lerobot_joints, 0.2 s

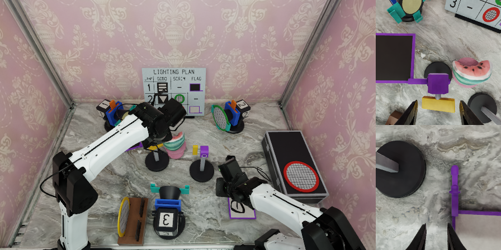R joints 29 69 29 -21 6 31, 241 -192 46, 46 12 -88, -2 -99 -14, 26. L joints -42 113 114 -77 -27 -62, 360 73 209, 47 19 -86, 38 -93 0, 52. Camera -127 -39 879, 63 -1 -77, -1 -100 1
{"right_j1.pos": 29.3, "right_j2.pos": 69.1, "right_j3.pos": 29.1, "right_j4.pos": -21.5, "right_j5.pos": 6.5, "right_j6.pos": 31.5, "right_grip.pos": 28, "left_j1.pos": -42.5, "left_j2.pos": 113.5, "left_j3.pos": 114.1, "left_j4.pos": -76.6, "left_j5.pos": -27.3, "left_j6.pos": -61.5, "left_grip.pos": 56}

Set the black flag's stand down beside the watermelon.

{"right_j1.pos": 28.0, "right_j2.pos": 68.1, "right_j3.pos": 29.3, "right_j4.pos": -20.9, "right_j5.pos": 14.5, "right_j6.pos": 25.8, "right_grip.pos": 27, "left_j1.pos": -42.5, "left_j2.pos": 113.5, "left_j3.pos": 114.1, "left_j4.pos": -76.6, "left_j5.pos": -27.3, "left_j6.pos": -61.5, "left_grip.pos": 56}
